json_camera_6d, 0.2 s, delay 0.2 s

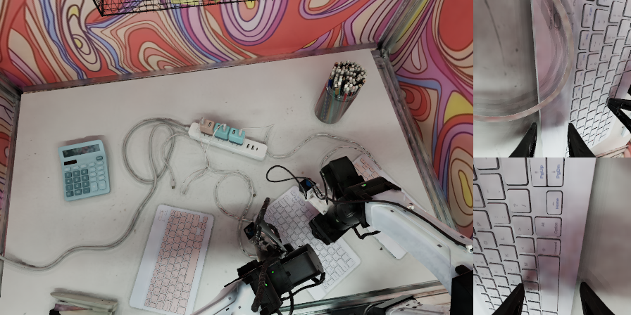R 220 175 760, -11 44 89, 79 -51 35, 57. L 123 247 731, 35 7 93, 71 -67 -22, 31. Camera 792, 0 -35 -94
{"right": {"position": [0.220, 0.175, 0.760], "rotation": [-0.608, -0.738, 0.293, 0.787, -0.511, 0.346], "gripper": 0.057}, "left": {"position": [0.123, 0.247, 0.731], "rotation": [-0.606, -0.744, 0.283, 0.714, -0.665, -0.219], "gripper": 0.031}}

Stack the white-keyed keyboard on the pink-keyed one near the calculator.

{"right": {"position": [0.204, 0.189, 0.754], "rotation": [-0.610, -0.737, 0.291, 0.777, -0.485, 0.401], "gripper": 0.058}, "left": {"position": [0.124, 0.246, 0.735], "rotation": [-0.611, -0.739, 0.284, 0.707, -0.671, -0.224], "gripper": 0.031}}
